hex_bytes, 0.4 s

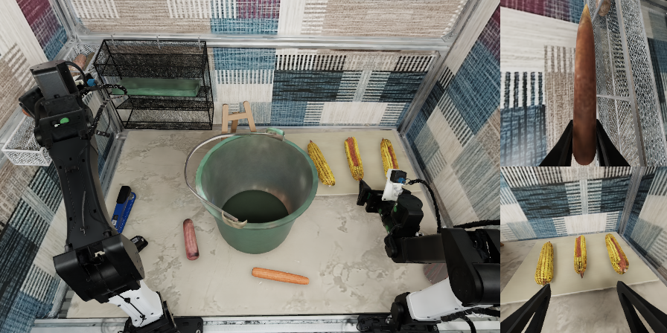R 402 768 532, 2 23 97, 100 6 -4, 93. L -474 451 523, -81 29 51, 28 95 -9, 27. Camera 885, 1 79 62, 100 -1 0

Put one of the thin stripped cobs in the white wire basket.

80080080080080080000087E8208DB72273DA5BFFF
